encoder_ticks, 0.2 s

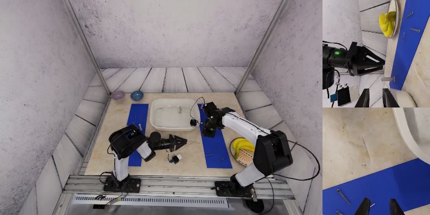R joints 22 90 67 -56 -3 -49, 288 -178 105, 15 11 -98, 94 -31 11, 23. L joints -44 109 25 81 35 91, 216 -44 124, 17 -98 -4, -2 4 -100, 16. Camera -157 50 862, 65 6 -76, 4 -100 -4
2304,3077,2807,1407,2014,1488,23,1548,3284,2327,2971,2450,3079,16

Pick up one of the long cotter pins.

2297,3042,2719,1400,2015,1371,23,1548,3284,2327,2971,2450,3079,14
